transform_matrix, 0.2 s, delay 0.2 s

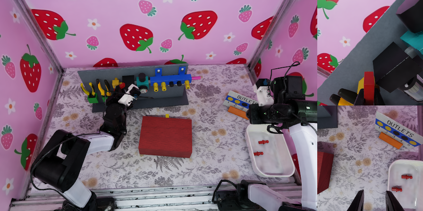R 254 -328 263, 50 -1 -87, -1 -100 0, 32. L 440 180 205, 100 5 -1, 3 -67 -75, 10. Camera -90 42 874, 55 -4 -84, -5 -100 1
right matrix: 0.865 -0.008 0.501 0.254 -0.006 -1.000 -0.006 -0.328 0.501 0.002 -0.865 0.263; gripper: 0.032
left matrix: 0.044 0.027 0.999 0.440 -0.744 -0.666 0.051 0.180 0.666 -0.746 -0.009 0.205; gripper: 0.010

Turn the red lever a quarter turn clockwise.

left matrix: 0.052 0.015 0.999 0.440 -0.952 -0.301 0.054 0.175 0.301 -0.953 -0.002 0.198; gripper: 0.004
